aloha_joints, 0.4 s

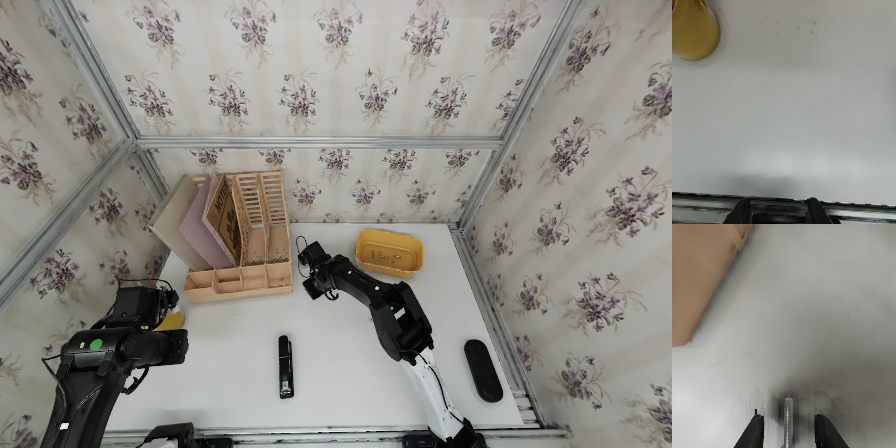R joints 34 138 108 -40 -1 -1, 440 17 22, 30 23 -93, 61 -80 0, 26. L joints 4 56 64 -79 0 0, 181 314 211, 33 3 -94, 7 -100 -1, 28. Camera -63 -26 883, 68 -3 -73, -2 -100 2
[0.062, 0.969, 1.109, -1.377, 0.009, 0.004, 0.32, 0.597, 2.400, 1.885, -0.691, -0.016, -0.026, 0.30]

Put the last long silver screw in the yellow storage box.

[0.062, 0.969, 1.109, -1.377, 0.009, 0.004, 0.31, 0.596, 2.408, 1.855, -0.662, -0.017, -0.028, 0.18]
